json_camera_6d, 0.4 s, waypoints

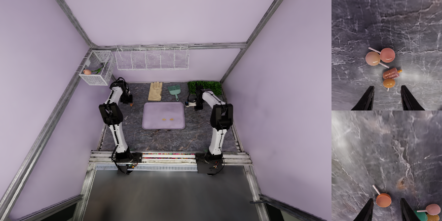R 286 -22 924, 2 44 90, 8 -89 44, 42. L -346 -73 947, 2 41 91, 99 -13 3, 38. Camera 850, -3 -44 -90
{"right": {"position": [0.286, -0.022, 0.924], "rotation": [-0.996, -0.065, 0.056, 0.083, -0.895, 0.438], "gripper": 0.042}, "left": {"position": [-0.346, -0.073, 0.947], "rotation": [-0.129, -0.904, 0.408, 0.991, -0.126, 0.034], "gripper": 0.038}}

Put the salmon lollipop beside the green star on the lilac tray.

{"right": {"position": [0.282, -0.002, 0.940], "rotation": [-0.998, -0.032, 0.056, 0.056, -0.863, 0.502], "gripper": 0.042}, "left": {"position": [-0.346, -0.073, 0.946], "rotation": [-0.128, -0.904, 0.408, 0.992, -0.126, 0.032], "gripper": 0.039}}
